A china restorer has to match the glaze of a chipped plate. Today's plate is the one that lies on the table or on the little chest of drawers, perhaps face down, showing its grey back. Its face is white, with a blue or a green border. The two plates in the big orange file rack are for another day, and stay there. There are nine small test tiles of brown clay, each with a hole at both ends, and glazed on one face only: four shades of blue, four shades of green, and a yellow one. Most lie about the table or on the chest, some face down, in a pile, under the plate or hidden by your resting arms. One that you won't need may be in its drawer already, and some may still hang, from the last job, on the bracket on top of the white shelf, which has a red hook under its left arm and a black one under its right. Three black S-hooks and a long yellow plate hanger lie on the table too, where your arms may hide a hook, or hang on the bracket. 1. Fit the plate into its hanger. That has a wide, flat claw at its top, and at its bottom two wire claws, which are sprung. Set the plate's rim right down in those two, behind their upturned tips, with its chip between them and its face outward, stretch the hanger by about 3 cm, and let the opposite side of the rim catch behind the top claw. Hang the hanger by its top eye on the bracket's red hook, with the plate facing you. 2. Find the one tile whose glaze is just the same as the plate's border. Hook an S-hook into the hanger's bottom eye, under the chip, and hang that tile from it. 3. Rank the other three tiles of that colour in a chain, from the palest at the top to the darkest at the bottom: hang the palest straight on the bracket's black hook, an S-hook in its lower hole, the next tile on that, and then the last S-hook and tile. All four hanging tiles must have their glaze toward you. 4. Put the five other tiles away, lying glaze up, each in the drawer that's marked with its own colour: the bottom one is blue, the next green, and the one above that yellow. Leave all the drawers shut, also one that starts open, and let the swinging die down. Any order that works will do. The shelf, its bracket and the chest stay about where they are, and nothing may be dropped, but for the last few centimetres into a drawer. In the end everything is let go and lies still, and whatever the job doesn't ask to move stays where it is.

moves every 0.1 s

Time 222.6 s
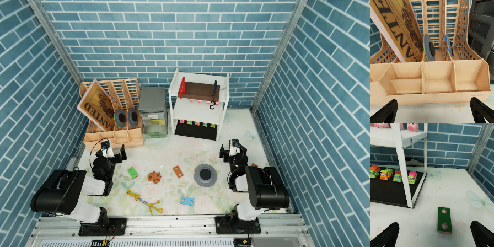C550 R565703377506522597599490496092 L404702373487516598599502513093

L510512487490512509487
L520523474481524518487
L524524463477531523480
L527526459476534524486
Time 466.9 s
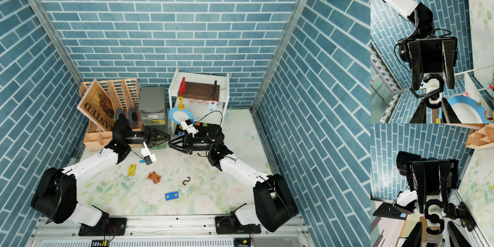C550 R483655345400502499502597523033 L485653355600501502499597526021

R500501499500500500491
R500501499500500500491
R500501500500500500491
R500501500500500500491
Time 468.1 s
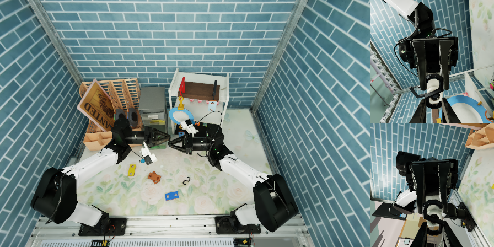C550 R483656345400502499502597523021 L485653355600501502499597526024

L500501500499500500518
L500501500499500500511
hold
hold
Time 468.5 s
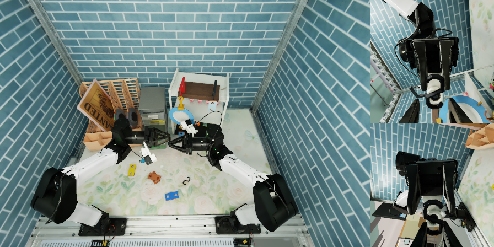C550 R483656345400502499502597523021 L485653355600501502499597526038

hold
hold
hold
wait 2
L482504500499499501500
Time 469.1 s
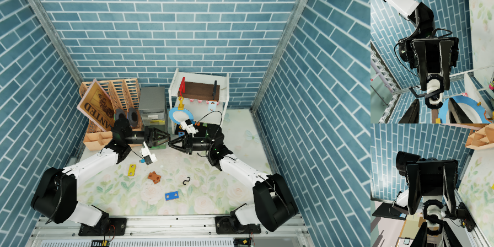C550 R483656345400502499502597523021 L485653355600501502499597525038

L464507501497499502500
R501501498500499499500 L461520496489490507500
R501502497 L468527486483484511500
R515503502506499498500 L486532475478479514507
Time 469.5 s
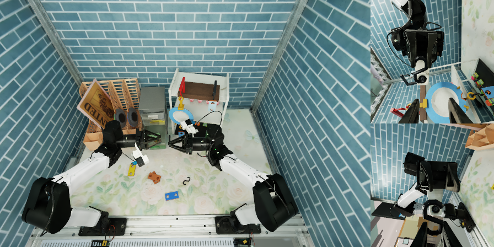C550 R483656345400502499502597525021 L474658355599507514491599513039

R529504507512501497500 L495537477474475516507
R538503514523503495500 L500544480471472518508
R540499517532505494500 L499549483468469519505
R537496517537505493500 L496550484468467520506
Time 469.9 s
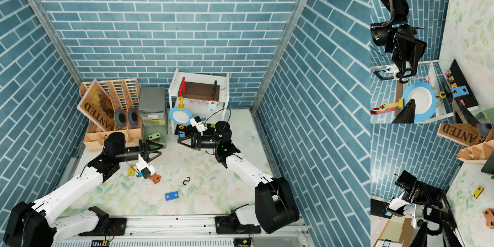C550 R494658351400506506508589544021 L476668346591527531476596485049

R535491519541504492500 L494549484468466520500
R535488521542505492500 L492548484469465519500
R534488522543505492500 L490546484470465519500
R533490522542505492500 L490540484472465518500
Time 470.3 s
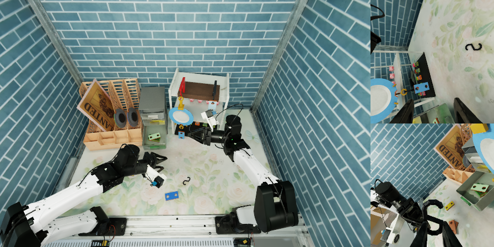C550 R504656359402509516518567572021 L478681338575552540468582453052

R533491524542505492500 L491533485473465517500
R532491527542505492500 L493530485474465517500
R532492529541505492500 L493531483474466517500
R532490529542506492500 L493531480474467517500
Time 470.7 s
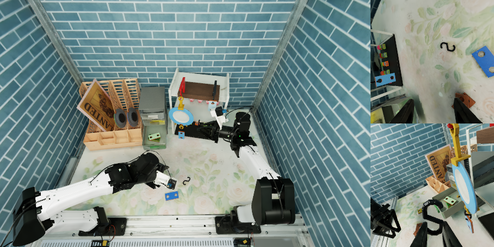C550 R516656370405507529530528591021 L478694330548578539473556421052

R532487529543506492500 L493531478474468517500
R530488528539505493500 L495530476473468516500
R528490527533505494500 L496529474473469516500
R518491518523503496500 L497529472473469516500
